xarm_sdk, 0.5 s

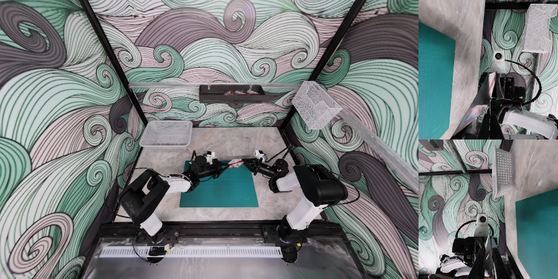R 330 -140 150, 45 89 -1, -3 1 -100, 9. L 294 -43 160, 34 -92 -20, 9 -18 98, 1. Camera -58 59 800, 65 0 -76, 0 -100 0
right.set_servo_cartesian([330.5, -139.6, 150.1, -90.6, 1.8, -26.9])
right.set_gripper_position(85)
left.set_servo_cartesian([293.6, -43.2, 160.3, 101.5, 1.1, 20.6])
left.set_gripper_position(10)

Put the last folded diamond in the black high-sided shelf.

right.set_servo_cartesian([332.1, -140.1, 150.7, -90.5, 1.7, -27.2])
right.set_gripper_position(0)
left.set_servo_cartesian([294.0, -43.2, 160.2, 101.6, 1.1, 20.7])
left.set_gripper_position(0)
